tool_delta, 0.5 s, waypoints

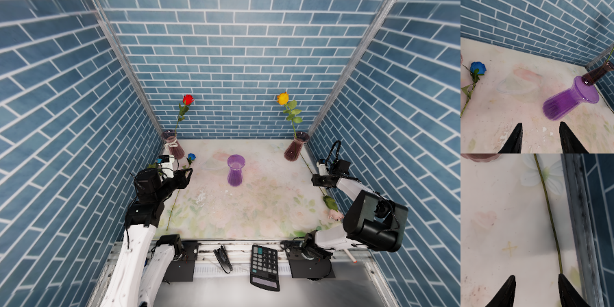R 524 722 397, 14 86 49, 99 -10 -10, 44. L -192 528 333, 39 37 84, 87 -46 -19, 39. Camera 803, 1 77 64, 100 -1 0

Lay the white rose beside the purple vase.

R467545488503457492501 L482424487517476511499
